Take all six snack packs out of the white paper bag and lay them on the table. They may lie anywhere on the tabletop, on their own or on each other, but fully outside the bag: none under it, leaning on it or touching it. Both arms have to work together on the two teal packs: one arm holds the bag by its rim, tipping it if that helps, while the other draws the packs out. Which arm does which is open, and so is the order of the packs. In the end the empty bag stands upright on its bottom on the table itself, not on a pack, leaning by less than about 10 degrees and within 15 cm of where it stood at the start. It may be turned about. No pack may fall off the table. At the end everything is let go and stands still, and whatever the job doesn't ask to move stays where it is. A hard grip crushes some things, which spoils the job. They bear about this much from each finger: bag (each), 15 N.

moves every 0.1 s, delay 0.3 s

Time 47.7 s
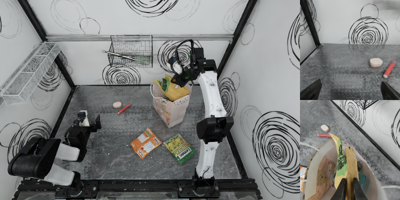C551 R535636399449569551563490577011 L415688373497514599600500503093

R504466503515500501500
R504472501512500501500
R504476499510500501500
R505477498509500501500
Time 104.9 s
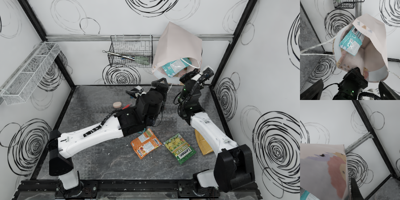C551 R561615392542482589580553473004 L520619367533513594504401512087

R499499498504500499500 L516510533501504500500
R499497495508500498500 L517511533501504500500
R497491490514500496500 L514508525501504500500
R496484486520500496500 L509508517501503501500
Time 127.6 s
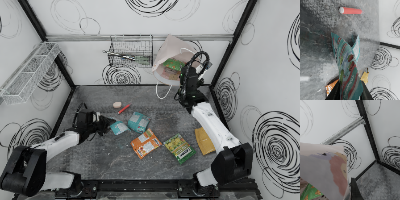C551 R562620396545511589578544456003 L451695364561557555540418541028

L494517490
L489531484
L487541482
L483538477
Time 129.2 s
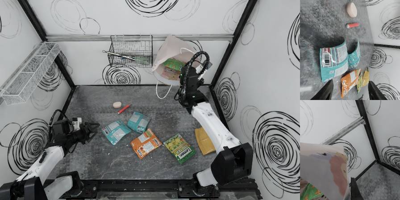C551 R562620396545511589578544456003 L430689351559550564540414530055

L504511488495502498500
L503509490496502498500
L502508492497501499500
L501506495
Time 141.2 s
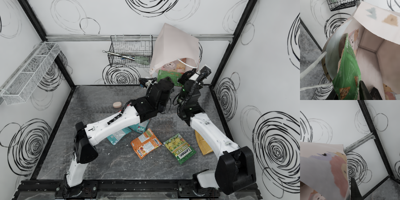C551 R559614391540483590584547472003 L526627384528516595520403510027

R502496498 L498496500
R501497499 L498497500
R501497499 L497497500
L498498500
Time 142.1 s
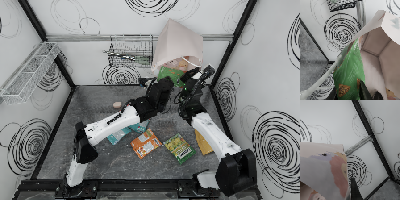C551 R561611390542482589582550472003 L526626384528515595519402510027

L500497499503500499500
L500494499507501498500
L500491499513502496495
L500487498519503496495
L500485498516503497494
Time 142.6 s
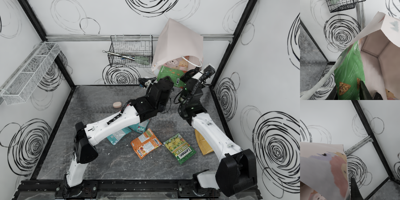C551 R561610389542481589581551472003 L526626384527513595517402509027

L501485497511503498494
L501481496508503497494
L500485497505503498500
R498501501 L501490496503503499500
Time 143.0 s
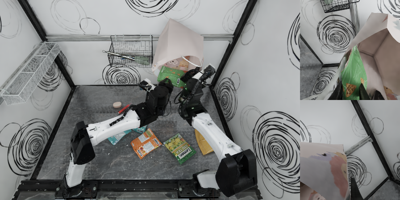C551 R561610389543482589581551471003 L526626385528501596515401497020

R499502501 L501494497502503500500
R499502501 L500495497
R500502501 L500495497
R499502501 L500495498
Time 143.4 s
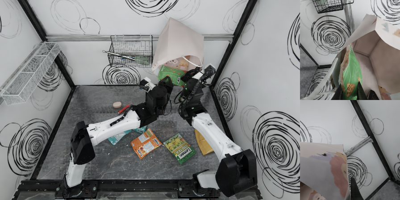C551 R561610389543481588581551472003 L526624384528498596513401494017

R500502501 L500496498
R499502501 L501499499
R500502501 L501501500
R500502501 L501503501
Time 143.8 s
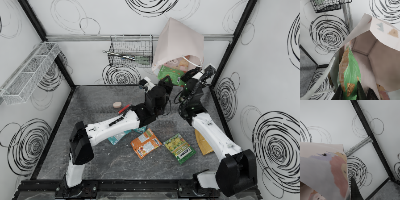C551 R561610389543481588581551472003 L526622384530496595513401492017

R500502501 L501503501
R499502501 L501503501
R499502501 L501502501
R500502501 L501502501
R500502501 L501503501
R500502501 L501502501
L501502501
R500502501 L501502500
R500502501 L500502501
R500502501
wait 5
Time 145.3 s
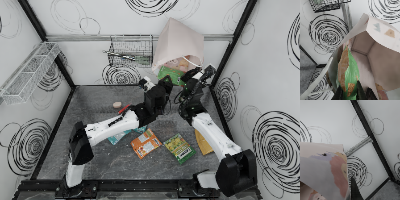C551 R561610389543481588581551472003 L526622384530496595513401492017

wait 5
L501501500500500500495
L500500500500500500495
L500501500500500500495
hold
hold
hold
hold
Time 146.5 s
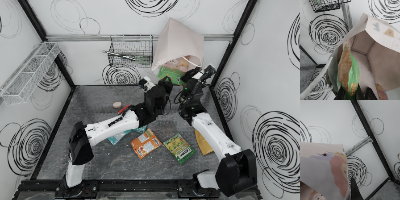C551 R561610389543481588581551472003 L526622384530496595513401492011

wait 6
L499499498501499503500
L497498497502497506500
L494495492504495512500
L491493488506494517500
L488495476506494515500
R500498499 L486495464504495512500
R500497498 L483494454503497507500
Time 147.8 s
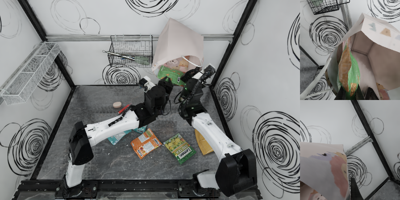C551 R561611390543482589581550471003 L525623384528496596520403490011

R500497498 L482491453503497503500
R500497498 L482489460503497500500
R501497498 L483487468503497499500
R501498499 L484488474502497498500
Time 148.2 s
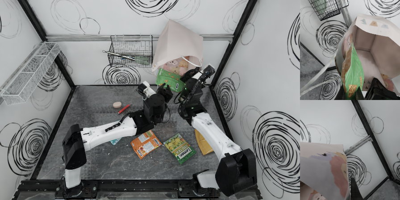C551 R561611390543482589582550471003 L522626372528497596531406489011

L485487477502497498500
L486486479502498498500
L488486481502498498500
L488487483502498498500
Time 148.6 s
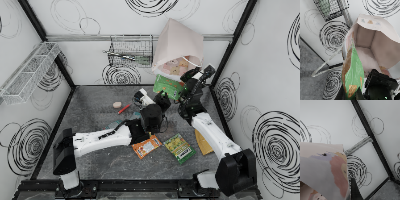C551 R561610390543481588581551472003 L519627364527497596532406488011

L490487485502498498500
L490488485
L490488485
L491488486
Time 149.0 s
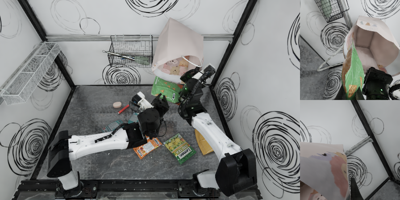C551 R561610390543481588581551472003 L517627360526496597532406488011

L492487489
L493486492
L494488494
L494488494
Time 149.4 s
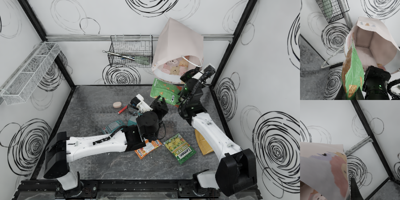C551 R561610390543481588581551472003 L517627358526496597531406488011

L495489494
L496493496
L499498498
hold
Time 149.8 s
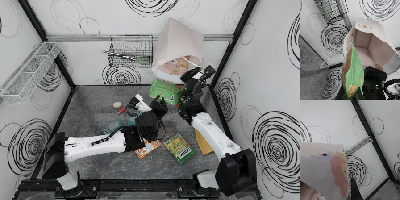C551 R561610390543481588581551472003 L515624357525495597530406487011

L502503501
L502503501
L502503501
L502503501
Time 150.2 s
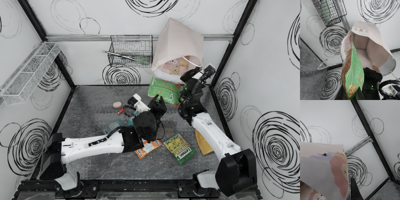C551 R561610389543481589581551472003 L514623356524494597530406487011

L502503500
L502503501
L502503501
L502503501
L502503501
L502503500
L502503500
L501503500
L501503500
L501502500
L501502500
L501502500
L501502500
L501502500
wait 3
L497506491499503500500
L492511483498506501500
L486515471498508500500
L479504464498510496500
L475495461498510493500
L480487473499507492500
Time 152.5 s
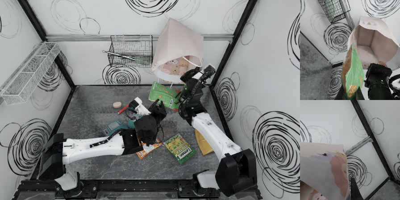C551 R561610389543481589581551472003 L515633353529500596537408489011

L482494475499507493500
L482503473498507496500
L479512466497509497500
L476509466496511496500
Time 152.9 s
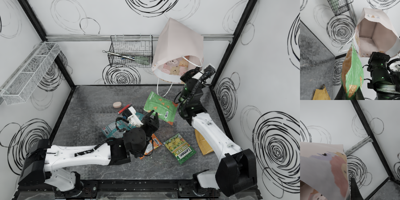C551 R561610389543481589581551472003 L509634342538501593534407487011

L474508469496511495500
L475507475496510495500
R500502498498501501500 L475513478495512496500
R501505497496502503500 L475518481495514497500
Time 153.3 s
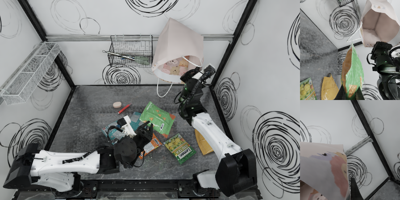C551 R561610389543481589581551472003 L503642332548506587535407487011

R502506496495502504500 L477516485495512498500
R503508494492503507500 L477517490495513498500
R503509492489503510500 L476519493494515498500
R504507491489504511500 L476520497495514498500
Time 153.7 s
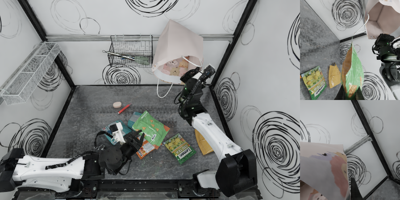C551 R562612389543485589581550469003 L495650325560510579533407487011

R504507490489504512500 L475520500494515498500
R505511489487505512500 L477520501494517498500
R505513490487505511500 L477521502494517499500
R505515490486505511500 L478522500495519499500
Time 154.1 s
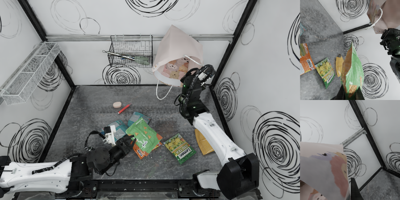C551 R562615387546498589576553462003 L487658324569515570533406488011

R505517490485506512500 L480523498495522499500
R504517490485506511500 L481523497496522499500
R504520491485506511500 L482522495496524499500
R505525491483506510500 L484519492497526499500
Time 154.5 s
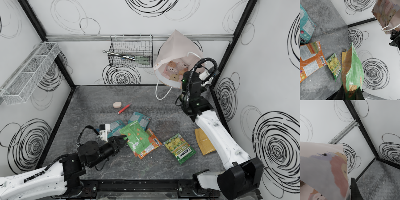C551 R563618384547515587568556453003 L476668328577522561533406493011

R504525492483505510500 L484516492499526498500
R504523492483505510500 L484517491500527498500
R504523492483505511500 L483519491500528498500
R505522491484505510500 L484514492503527497500
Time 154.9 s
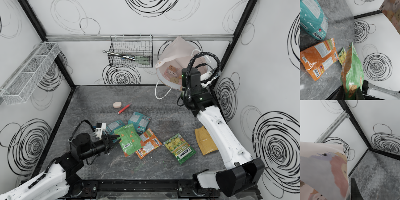C551 R564622382548531582560556443003 L466679332583528548533406498011

R504524491484504511500 L484513494505526496500
R504526490483504511500 L484511497507525496500
R503523491484504510500 L484505501509522495500
R503525491483504511500 L489513499510518496500
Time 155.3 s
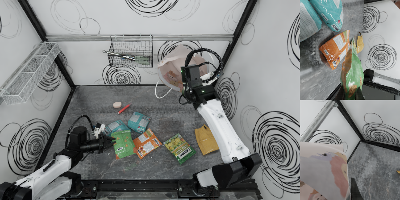C551 R565626379547547575552554433003 L458693332590534527534406505011

R503528491482504512500 L495522494510513496500
R504526491484504510500 L498521493508509496500
R503532491482504511500 L499517497508505496500
R503536490481504513500 L499513501509503496500
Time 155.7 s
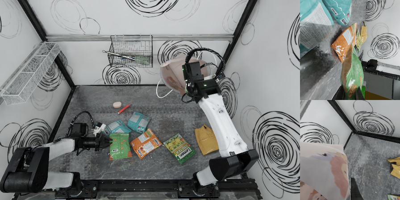C551 R566632377543563565543549424003 L454700333594533512533406499011

R504539490479505514500 L499506503509502496527
R504541489478505515500 L499500504507501497527
R502542488478505516500 L499493505507500497516
R501541488478505516500 L499492504505500497500
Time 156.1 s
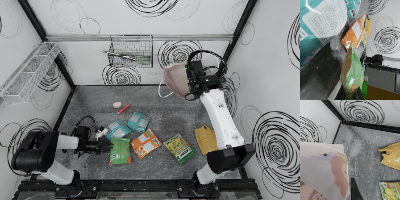C551 R568641375537577552534540415003 L454708331594532508532405497022

R501540487478504516500 L491490505504500497500
R500540488477504516500 L483487508503500497500
R500537488479503515500 L474479512502500498500
R499534489481503514500 L471474509501502498500
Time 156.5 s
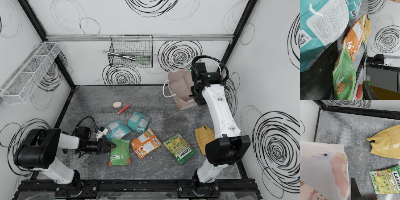C551 R570653372526591533524527407003 L453708332595531509532405493037

R498525491486502510500 L478476500499503497500
R498520492490501506500 L487468491497503497500
R498518493492500503500 L494460486495503497500
R499519494493499501500 L495451490496502498500
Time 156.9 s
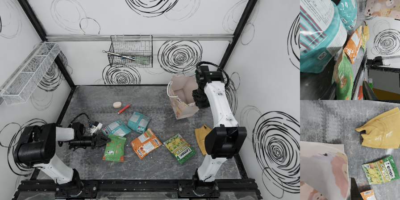C551 R571663370513598517516514402003 L444703340594531514533406487037

R500515496495499500500 L495458495498501499500
R499509503499499500540 L498472494497501499500
R497503509501498500540 L500487492495501499500
R494499518505497500534 L500492493495501499500
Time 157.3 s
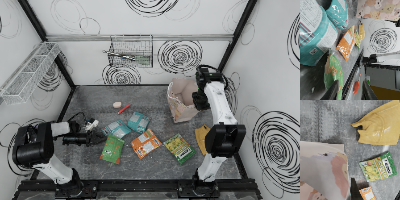C551 R570667368511599512516510402003 L442692339595529512531406486037

R492498524507496500512 L499493496497500499500
R488496530507495501506 L499494498
R486495535506495503500 L499495499
R487491534506496505500 L499495500
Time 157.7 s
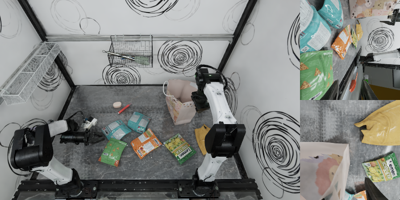C551 R570667372510598518516517403053 L442690337595529510530405488037

R488488530506496507500 L499496500
R491477518509496509500 L499497500
R494467510512496511500
R496475504509496508500
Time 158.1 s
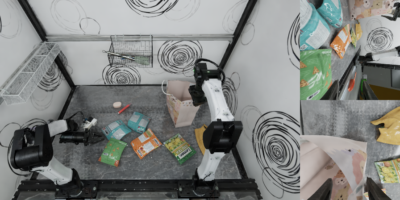C551 R566662383505596529518528406053 L442689337595528510529405490037

R500467495512496508500
R501461490514496508500
R502462488514496507500
R504472484511496506500
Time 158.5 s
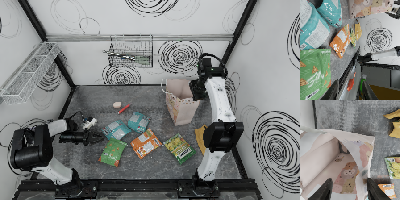C551 R565655385495592538516538409053 L442689337596528510529405491037

R503485484507496504500
R503494485504496503500
R504494488504496502500
R503494491504496501500
